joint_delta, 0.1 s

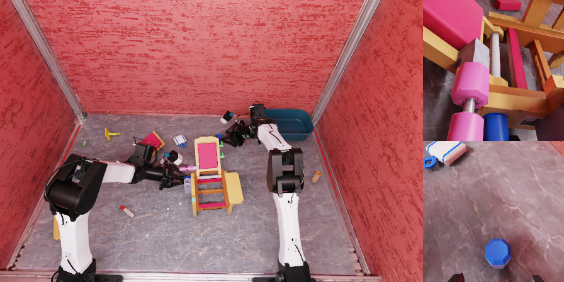R joints 5 149 127 -36 -45 -47, 583 -131 50, 31 73 -61, 91 -40 -1, 45. L joints -17 118 60 8 62 32, 357 35 53, 2 -93 -36, -97 -11 24, 18. Camera -117 -55 872, 63 -1 -78, 1 -100 2

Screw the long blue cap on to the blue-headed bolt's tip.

R510519520511508512499 L500500500500500500496
